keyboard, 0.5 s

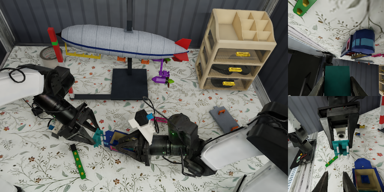R -37 583 287, -97 21 10, 16 32 93, 21. L -120 587 315, 70 66 -29, 23 18 96, 40. Camera 696, 4 78 63, 100 -5 0

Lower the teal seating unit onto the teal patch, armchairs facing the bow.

R> w1 x1 L> d3 f1 s2 k3 q2 l2 x11
